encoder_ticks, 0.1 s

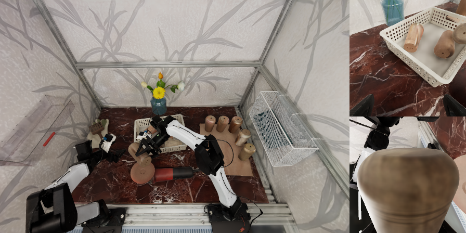R joints 42 128 113 -73 -78 14, 215 111 227, -65 73 -21, -1 -28 -96, 62. L joints 17 75 30 2 46 33, 328 273 127, 68 -56 -47, -63 -78 1, 95. Camera -91 -45 878, 64 -1 -76, -4 -100 -1
2528,3502,3336,1222,1165,2210,62,2238,2903,2393,2066,2572,2428,95

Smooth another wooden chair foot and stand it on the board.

2523,3484,3348,1191,1112,2624,22,2238,2903,2393,2066,2572,2428,95
